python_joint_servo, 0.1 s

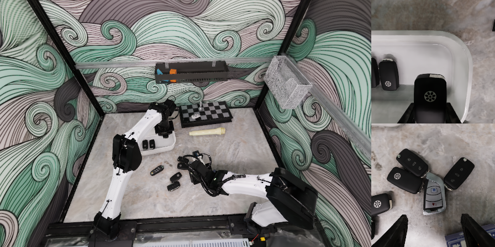R joints 54 83 33 -4 24 29, 248 -81 67, 66 20 -73, 29 -96 0, 63. L joints -27 142 137 -77 -7 -37, 460 87 100, 18 4 -98, 18 -98 -1, 33. Camera -108 -21 856, 65 -1 -76, -4 -100 -2
right.servo_j([0.939, 1.443, 0.572, -0.062, 0.419, 0.509])
right.gripper.move(0.063)
left.servo_j([-0.468, 2.473, 2.385, -1.349, -0.119, -0.649])
left.gripper.move(0.033)

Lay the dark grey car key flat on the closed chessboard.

right.servo_j([0.897, 1.555, 0.541, 0.102, 0.364, 0.438])
left.gripper.move(0.023)
